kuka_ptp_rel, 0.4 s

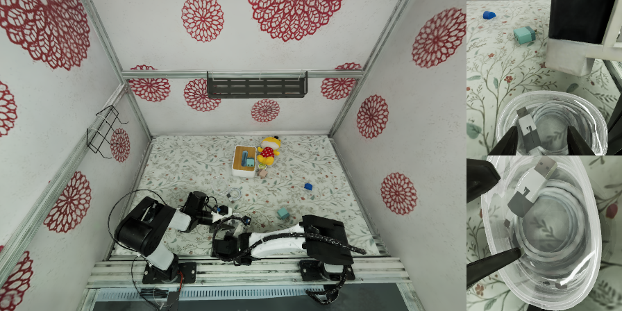R joints 84 110 65 -31 27 107, 117 66 19, 49 17 -85, -35 -86 -37, 0. L joints -24 93 18 26 57 43, 185 66 46, -1 -92 -39, -100 2 0, 44. Camera -134 62 879, 64 -1 -77, -2 -100 0

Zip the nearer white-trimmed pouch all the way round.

R: PTP_REL {A1 -2.75, A2 -6.27, A3 -7.71, A4 6.91, A5 -7.25, A6 0.86}
L: GRIP(44.2)
